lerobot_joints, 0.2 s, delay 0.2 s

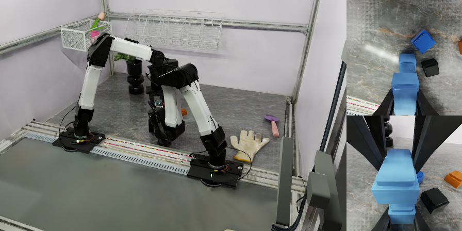R joints 75 122 27 74 47 16, 216 23 26, 88 42 -23, 43 -90 0, 31. L joints -48 110 88 -68 -2 -74, 245 41 86, 0 1 -100, 44 -90 -1, 31. Camera -901 -447 735, 82 29 -49, 33 -94 0
{"right_j1.pos": 75.0, "right_j2.pos": 121.7, "right_j3.pos": 26.6, "right_j4.pos": 73.7, "right_j5.pos": 47.2, "right_j6.pos": 16.3, "right_grip.pos": 33, "left_j1.pos": -47.9, "left_j2.pos": 109.6, "left_j3.pos": 88.0, "left_j4.pos": -68.3, "left_j5.pos": -2.0, "left_j6.pos": -73.7, "left_grip.pos": 33}

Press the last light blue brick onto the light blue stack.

{"right_j1.pos": 75.0, "right_j2.pos": 121.7, "right_j3.pos": 26.6, "right_j4.pos": 73.7, "right_j5.pos": 47.2, "right_j6.pos": 16.3, "right_grip.pos": 15, "left_j1.pos": -47.8, "left_j2.pos": 110.5, "left_j3.pos": 86.2, "left_j4.pos": -65.2, "left_j5.pos": -1.8, "left_j6.pos": -73.5, "left_grip.pos": 15}
